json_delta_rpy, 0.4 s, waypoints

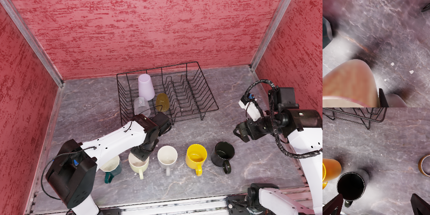R 236 -295 209, 42 17 -89, 36 -93 -1, 94. L 228 102 83, 10 14 -98, 77 -64 -1, 8. Camera -82 43 854, 56 -4 -83, -9 -100 -2

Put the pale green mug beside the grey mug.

{"right": {"position": {"x": 0.0, "y": 0.1, "z": 0.1}, "rotation": {"roll": 0.0, "pitch": 0.1, "yaw": 0.0}}, "left": {"position": {"x": 0.8, "y": -1.1, "z": -6.1}, "rotation": {"roll": -0.2, "pitch": -0.2, "yaw": 0.0}, "grip": 0.29}}
